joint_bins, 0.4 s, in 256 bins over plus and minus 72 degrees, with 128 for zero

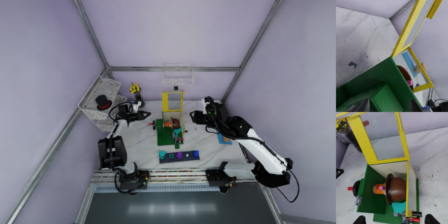R joints 46 70 91 -56 17 39, 265 -95 375, 74 36 -56, 16 -91 -37, 55. L joints 10 89 62 -17 68 -8, 383 216 233, 43 -87 -25, -49 -46 74, 39. Camera -126 80 892, 62 -2 -78, -2 -100 1

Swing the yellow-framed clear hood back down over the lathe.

128 128 128 128 128 127 150 124 135 137 133 129 133 107
